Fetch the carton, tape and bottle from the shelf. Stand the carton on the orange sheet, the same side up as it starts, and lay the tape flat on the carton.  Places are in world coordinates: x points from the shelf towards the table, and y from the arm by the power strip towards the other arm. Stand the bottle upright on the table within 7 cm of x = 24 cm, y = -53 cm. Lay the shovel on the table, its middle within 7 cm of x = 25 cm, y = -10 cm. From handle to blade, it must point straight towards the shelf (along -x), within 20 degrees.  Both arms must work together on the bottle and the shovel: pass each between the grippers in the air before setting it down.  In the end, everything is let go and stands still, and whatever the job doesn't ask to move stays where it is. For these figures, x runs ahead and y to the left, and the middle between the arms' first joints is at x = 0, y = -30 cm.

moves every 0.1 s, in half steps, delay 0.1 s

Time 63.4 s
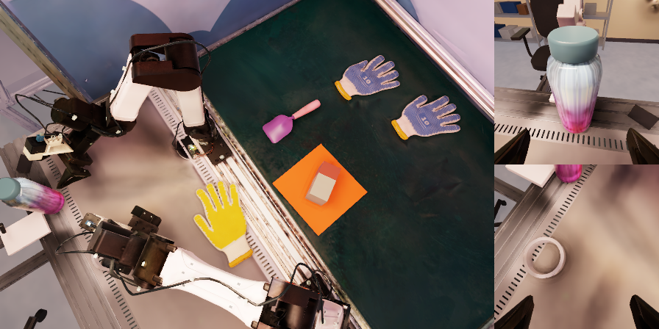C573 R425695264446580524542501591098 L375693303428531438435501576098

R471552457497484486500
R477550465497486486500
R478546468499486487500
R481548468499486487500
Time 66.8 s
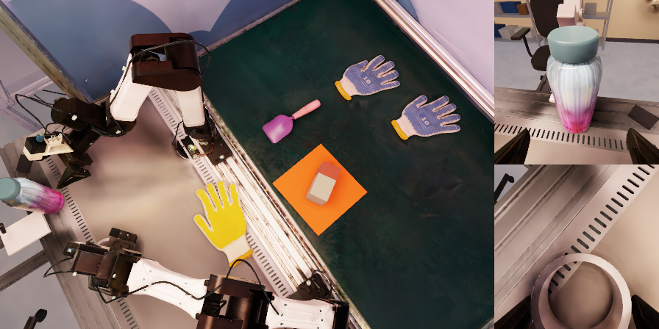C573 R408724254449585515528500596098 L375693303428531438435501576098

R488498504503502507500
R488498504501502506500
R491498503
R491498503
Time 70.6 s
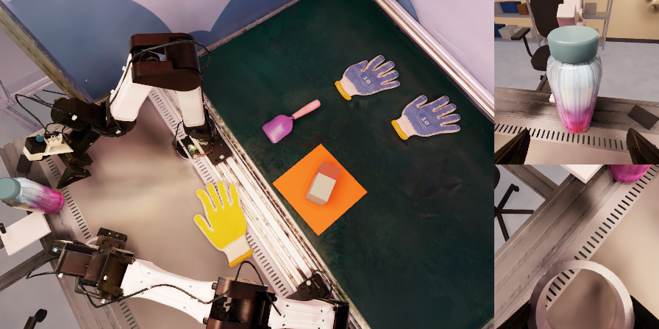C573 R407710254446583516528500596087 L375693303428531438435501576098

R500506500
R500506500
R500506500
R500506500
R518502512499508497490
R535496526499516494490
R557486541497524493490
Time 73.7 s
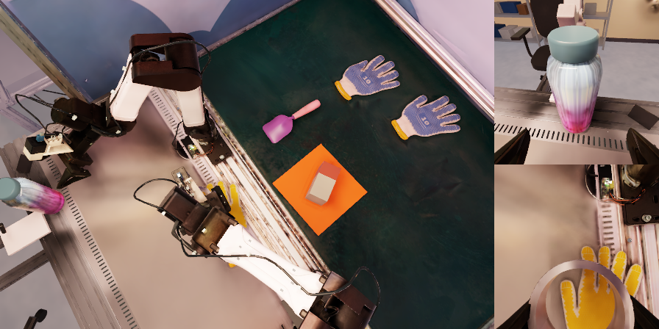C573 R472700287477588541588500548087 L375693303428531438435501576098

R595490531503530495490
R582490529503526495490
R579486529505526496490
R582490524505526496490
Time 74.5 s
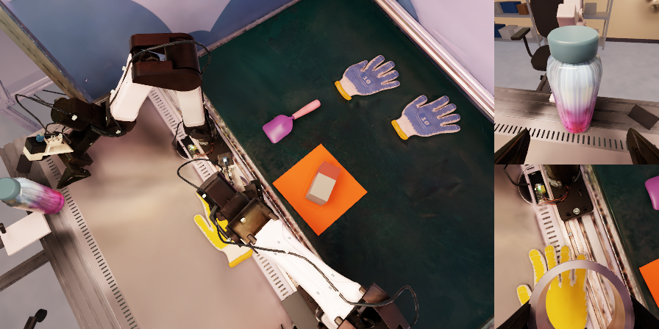C573 R495698294488588547597500524087 L375693303428531438435501576098

R601496522503532495490
R582492522503526495490
R581494516503526495490
R584494516503526495490
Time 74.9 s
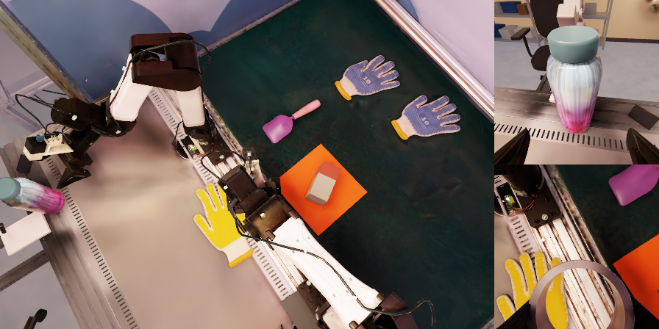C573 R506697297494587549599500512087 L375693303428531438435501576098

R600496517503530495490
R582494514504526493490
R580494513504526493490
R584494511504528493490
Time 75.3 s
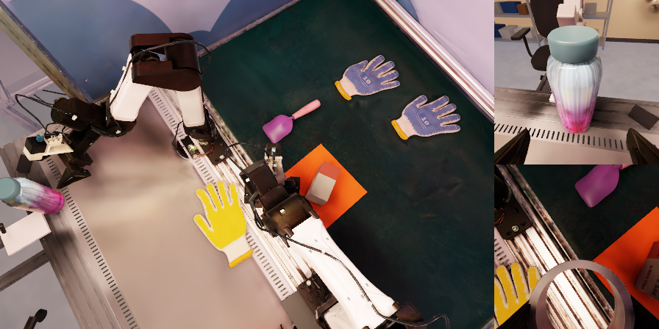C573 R518697299501587550600500499087 L375693303428531438435501576098

R600496512503532495490
R584494511503526495490
R581494509504526493490
R583496506504526493490
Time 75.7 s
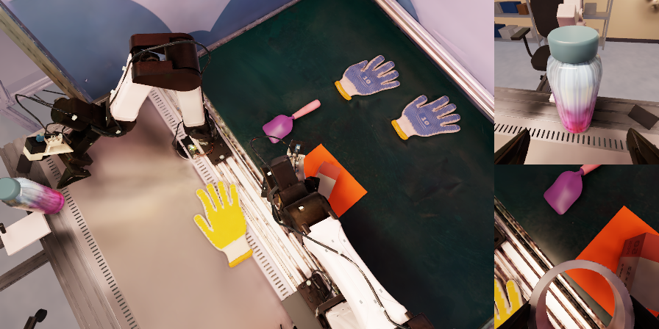C573 R530696301508586551599500485087 L375693303428531438435501576098

R595496506506530494490
R582492507506526494490
R571490509506524494490
R559492509505520496490
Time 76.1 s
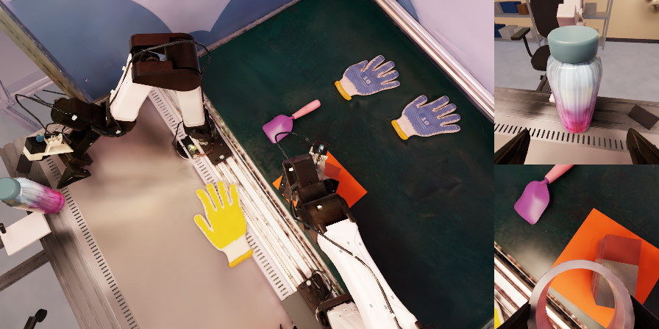C573 R542696302515585550596499472087 L375693303428531438435501576098

R560494507505520496490
R556494506505518496490
R547494505505516496490
R535494505505512496490
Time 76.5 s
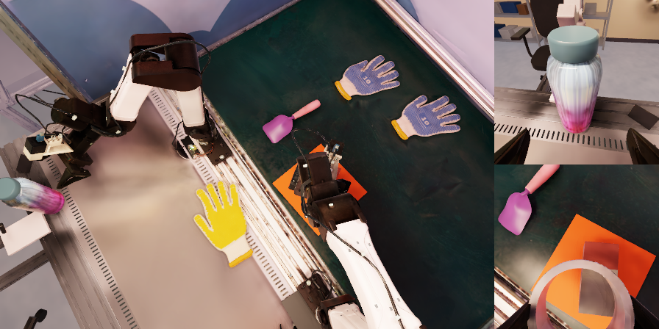C573 R550695302519585549593500464087 L375693303428531438435501576098

R531494504505510496490
R529494503505510496490
R532494502503510495490
R534494504503512495490
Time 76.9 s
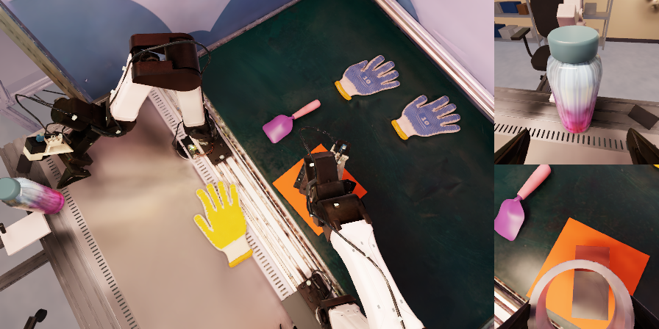C573 R552695302521584549592500461087 L375693303428531438435501576098

R534494504503512495490
R529494503503510495490
R522494503503508495490
R518494502503506495490
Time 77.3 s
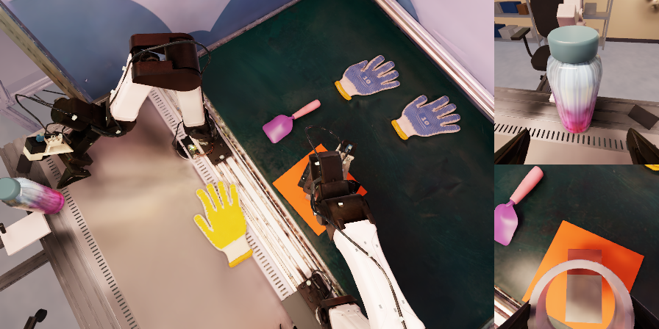C573 R555695303522584549591500458087 L375693303428531438435501576098

R518494502503506495490
R518494502503504495490
R518496502503504495490
R513496502503504495490
R508498503
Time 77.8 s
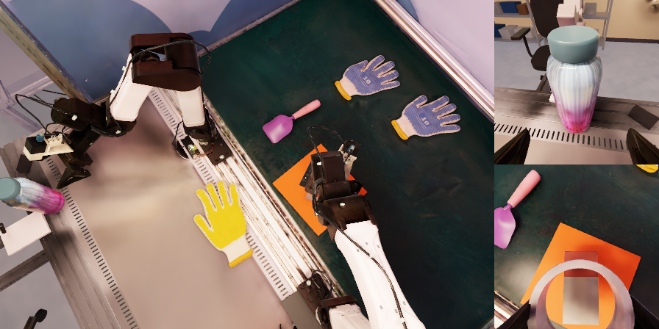C573 R556695303524583550590500456087 L375693303428531438435501576098

hold
hold
hold
hold
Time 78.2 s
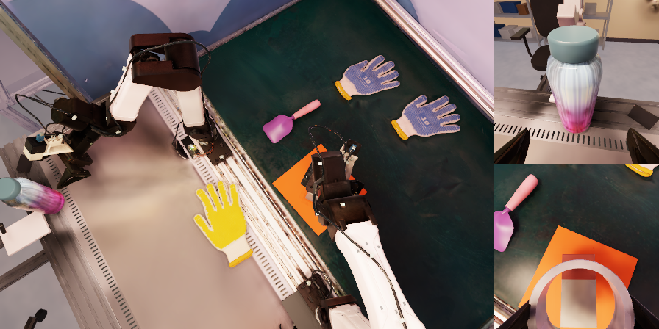C573 R557694303526583550590499455087 L375693303428531438435501576098

hold
R499516502 L497500493499500502500
R498530506 L495500489497500505500
R498540506 L485502480494500508500
R498542511 L477498470489500512500
R498544511 L465494462489502512500
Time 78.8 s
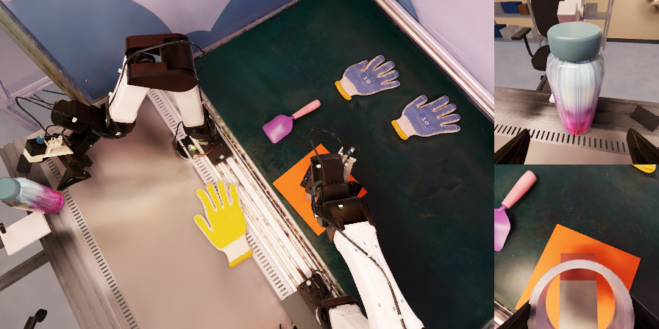C573 R557698303526583550590499455087 L374695302429530437434501575098

R499542509 L454486461490504515500
R499536509 L441474458490506518500
R499530509 L433464457489506519500
R499522509 L438464460490506518500
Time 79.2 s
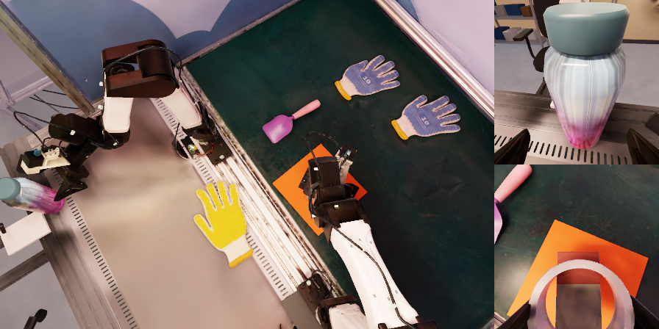C573 R557703303526583550590499455087 L369699295429528435433502574098

R498516506 L446468466490506515500
R499512504 L457472474491506513500
R501512503 L464474478492506512500
R500512500 L473474487493504510500
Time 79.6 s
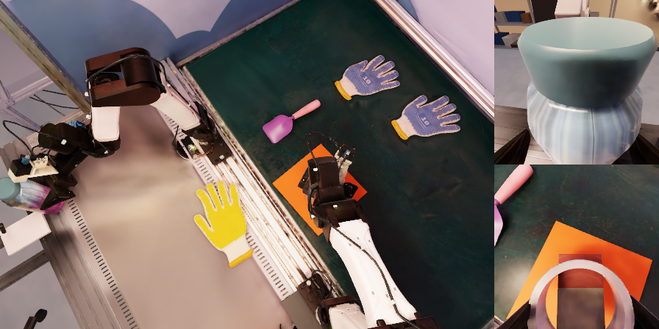C573 R557704304525582552590500455087 L362699290428524435433502575098

R500512500 L480472491494504508500
R500512500496500499514 L485472494494504508500
R500506500497500501513 L486474495496504507500
R500502500498500499510 L486476495496504507500
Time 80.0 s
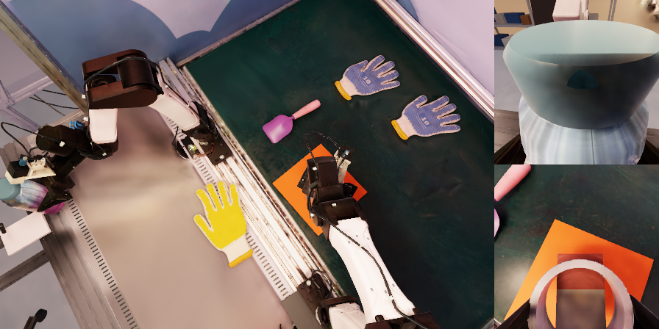C573 R557706304526583550590499455098 L361699289428523435434502575098

L486474495496504507500
L491478496496502507500
L494486498497502505500
R498486496 L498494499
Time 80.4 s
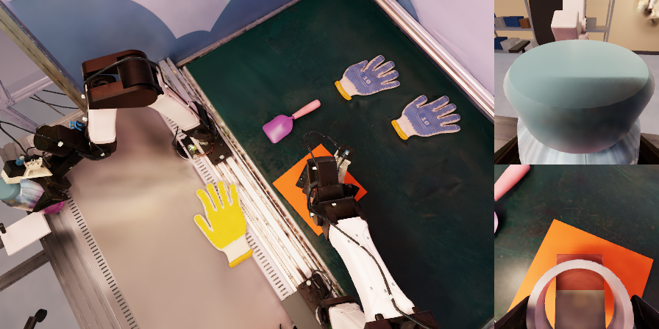C573 R557706304526583550589499455098 L360696289426521436434501576098

R496472492 L498498499
R491446484 L500500500500500500460
R488422482 L500502500500500500460
R486408478 L500502500500500500479
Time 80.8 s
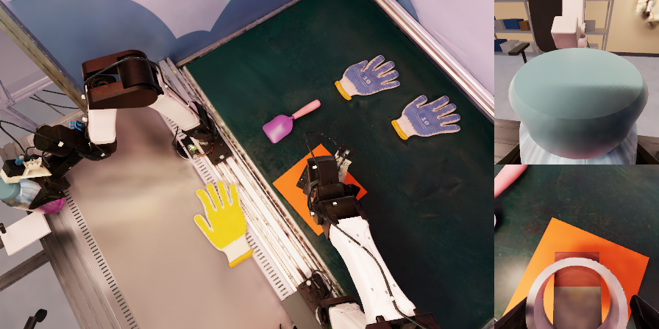C573 R557702303526583549590498456098 L360695289426519436435501576072

R486412474 L500502500500500500487
R491436470 L500486500502500501488
R494454469 L500470500502500501488
R496472473 L500458500
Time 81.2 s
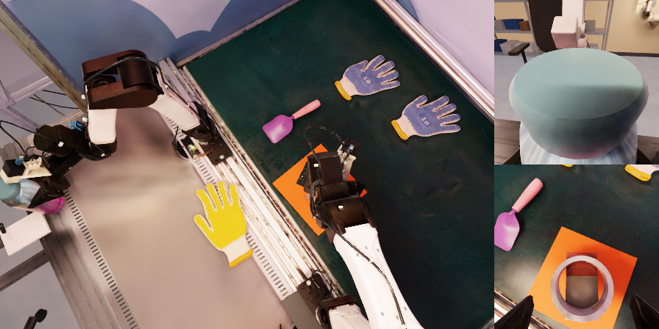C573 R555691302526582551590499456098 L360695289426520436435501576071

R496480481 L500448500
R496482488 L502440501
R496480492 L502436501498498506490
R494480494 L501436498499498509490
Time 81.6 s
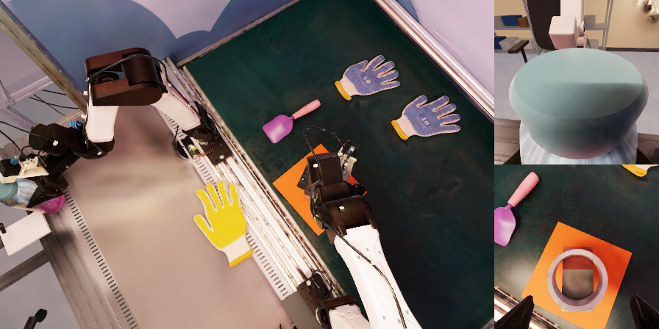C573 R555691300527583548590497456098 L359693289426523437435503576071

R493478496 L501438498499498509490
R495482497 L501438498499498509490
R498488499 L503436499499498509490
L503434499498498511490
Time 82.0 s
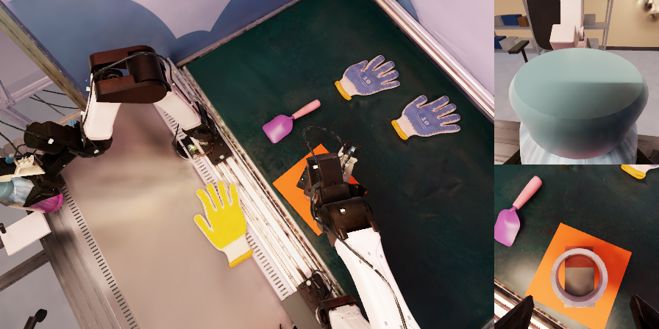C573 R555688300526583550589499455098 L359691289427525437435503576071

L503440499498498511490
L503446499497498512490
L503450499498498511490
L503452499497498512490
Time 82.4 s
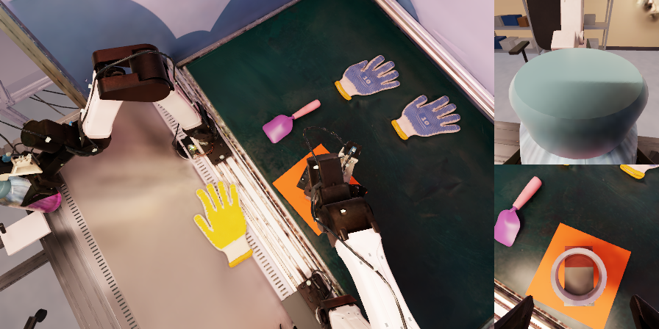C573 R555688299526583549589498455098 L359690289427525437435503576071

L501450498497498512490
L501450498497498512490
L500454500498498511490
L500466500499498509490
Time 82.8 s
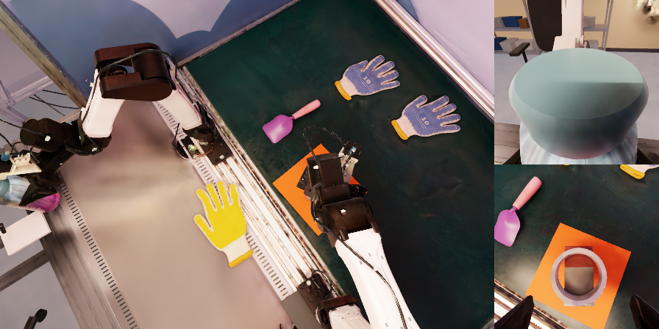C573 R555688299526583549589498455098 L359687289426523436435502576071

L501486498
hold
L500508500
L500508500
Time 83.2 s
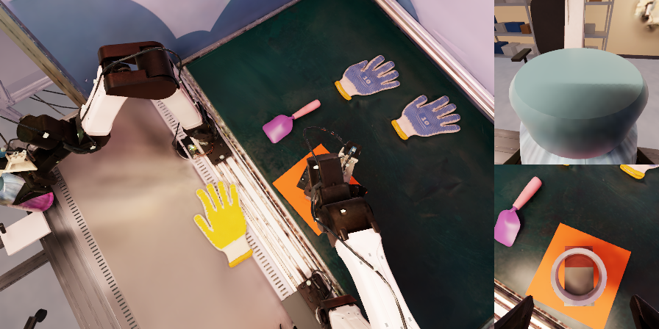C573 R555688299526583550589499455098 L359682289426519436435501576071

L499508502
L499508502
L499508502
L499506502
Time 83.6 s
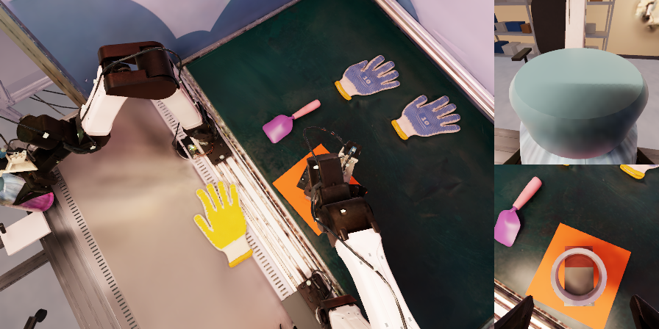C573 R555688299526583550589499455098 L359683289426520436434501576071

L499506502
L500506500
L500506500
L500506500
L499506502
L500506500
L500506500
L500504500
L500504500
L509498523501510498490
L516490547501518498490
L528486572501526498490
L538474591500532500490
L536466597499536502490
L527474571499528502490
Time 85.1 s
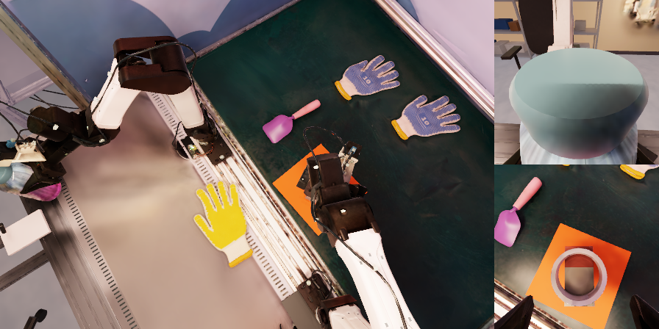C573 R555688299526583550589499455098 L364680299419521445444499583071

L528484570498528499490
L531494576498530496490
R500500500499498502500 L540498590497536493490
L532492577498532496490
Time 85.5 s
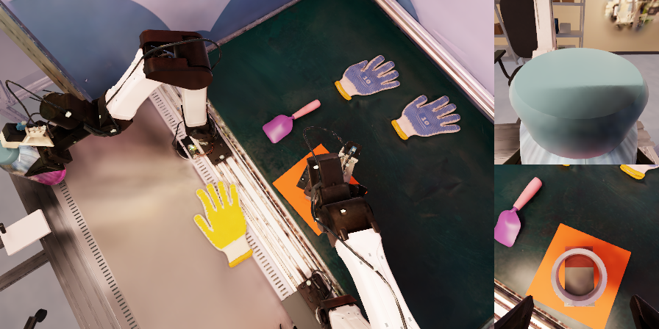C573 R555688299526583550589499455098 L369677310412520456455499589071

R499496502499496502500 L533492576497532498490
R498492503499492502500 L537500581497534498490
R499488504499490502500 L544506592496538495490
R501492503499492502500 L537504578498532496490
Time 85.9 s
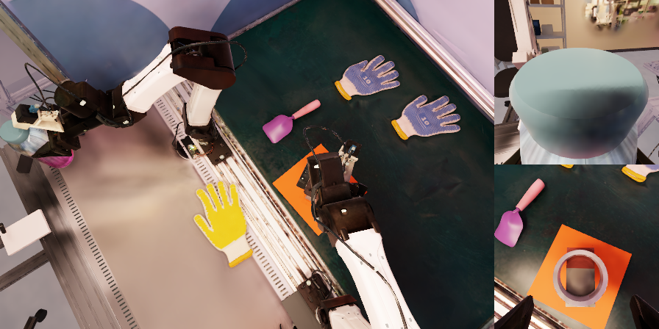C573 R554687300525582551590499457098 L374675321407519470469499595071

R501490503498490503500 L536502575498532496490
R501486503498488503500 L539508577498534496490
R501480506498486503500 L549514589496538495490
R499486502496488502500 L537514571496532495490
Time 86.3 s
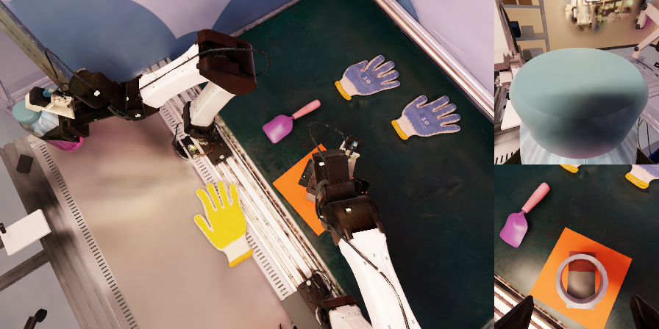C573 R555684302523582553592500461098 L380673332403518484483498599071

R500486500494484501500 L537514571496532495490
R501484498493480503500 L542516574496534495490
R502480501493478503500 L553518586496540495490
R501476503493474503500 L557516591498544496490
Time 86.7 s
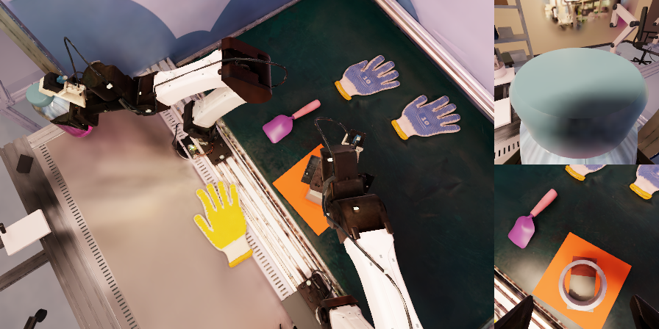C573 R556679304519581555595500467098 L386672343402518499499498600071

R498476503494472501500 L556518589496544495490
R496480502493472503500 L554526585496542495490
R494482501493472503500 L557530584496544492490
R494480501493470503500 L559530584496544492490
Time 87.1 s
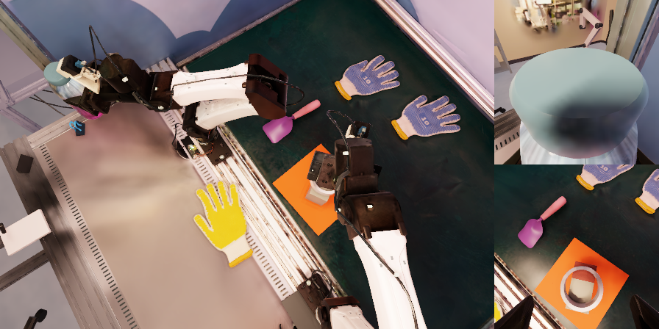C573 R556674306512581557598500478098 L394671356403516519519498598071

R494480501493472503500 L557526577494542494490
R494480501494470501500 L559526576494544494490
R493480500496468502500 L562528576494544494490
R491484499495470504500 L559530569494542494490
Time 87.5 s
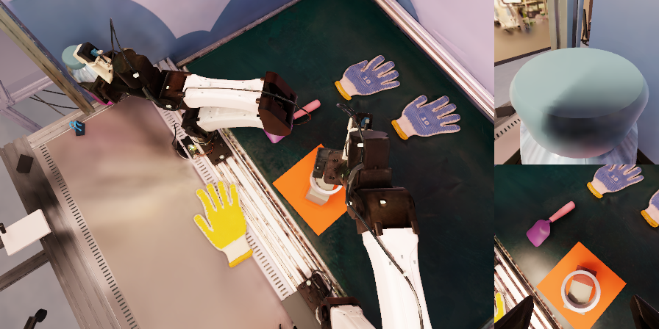C573 R557669308506581559600500490098 L402671367409517538538498592071

R490482500495470504500 L565528568496544495490
R487480501495468504500 L568528568494544494490
R487484498495472504500 L562528561496540495490
R486482500497470505500 L567528562495544497490
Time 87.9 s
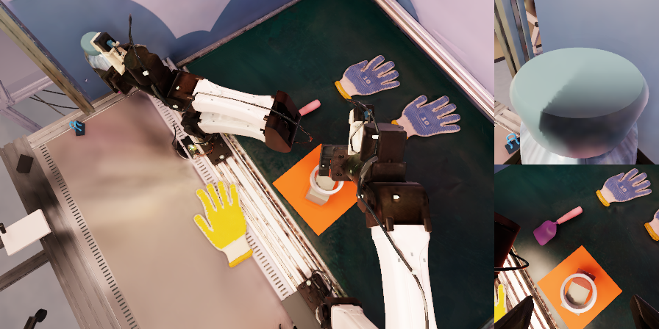C573 R557664310499580560600499502098 L413670377419515556557499582071

R483482500497468505500 L571528560493544496490
R484486502497472505500 L566526552493540496490
R480486501497470505487 L572522554495544497490
R477486502498468506487 L576522549495544497490
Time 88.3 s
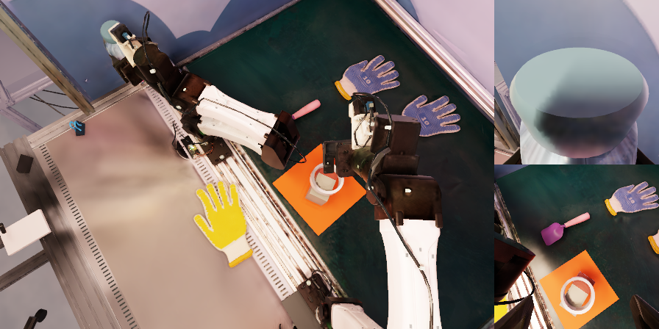C573 R556660312492579560599499514092 L422672385432517571572498569071

R480488501498472506493 L567518543496540499490
R477486502498472506500 L575518543496544499490
R473484504498470506500 L578518541496544499490
R476488503497472508500 L570516535497540501490
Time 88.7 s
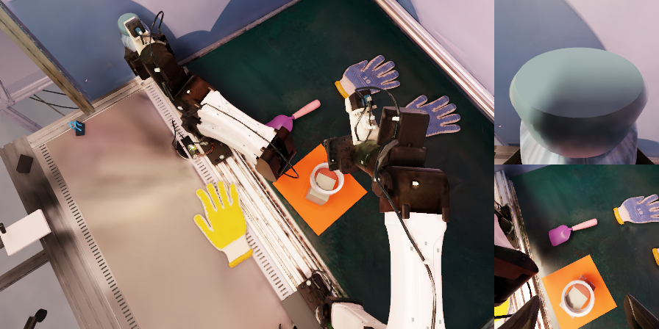C573 R555657314486579560597499524086 L431673390445517582583498556071

R474488502497470508500 L577516533497542501490
R473488501497468508500 L582516532497546501490
R472490498497472508500 L571516527497538501490
R471490497499472509500 L577516525496544499490
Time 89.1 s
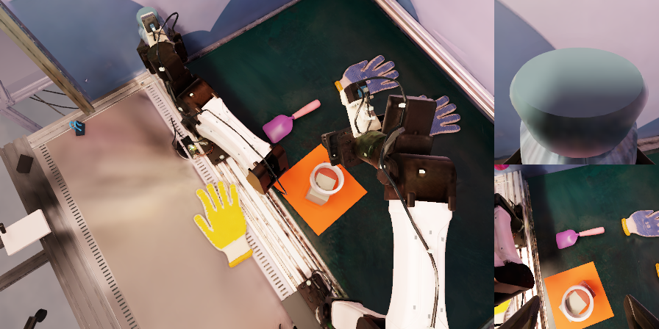C573 R552653317478578559593499536086 L442673395463516591593498538071

R468488498499470509500 L582518522496544499490
R472492498499474509500 L571514517497538501490
R471488500499472509500 L582510514499544502490
R468490498499468509500 L584510511499546502490
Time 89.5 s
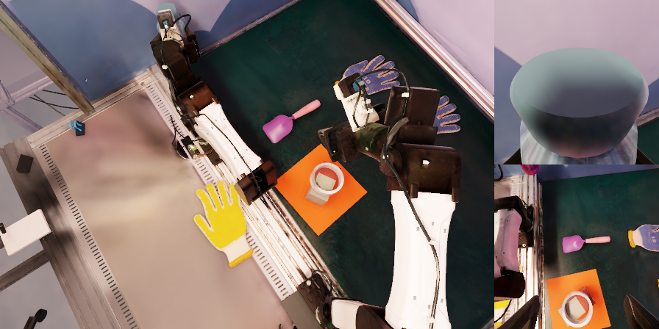C573 R549650319471576558588498547086 L454674399482517597598498518071

R472490498499472509500 L569512508499538502490
R471492497498472511500 L579510505499542502490
R467494495498472511500 L585510502499546502490
R473496494496476509500 L572512500498538503490
